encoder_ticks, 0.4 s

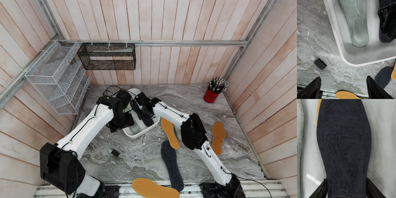R joints 43 148 131 -48 7 11, 452 87 27, 39 21 -90, 50 -87 1, 61. L joints -23 91 82 -73 -1 -42, 284 187 160, 12 -4 -99, 32 -94 8, 75. Camera -51 61 801, 63 -1 -77, -2 -100 0
2537,3729,3534,1508,2124,2177,61,1784,3083,2978,1217,2040,1571,75

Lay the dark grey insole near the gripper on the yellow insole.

2538,3725,3533,1513,2119,2179,26,1784,3083,2978,1217,2040,1571,75
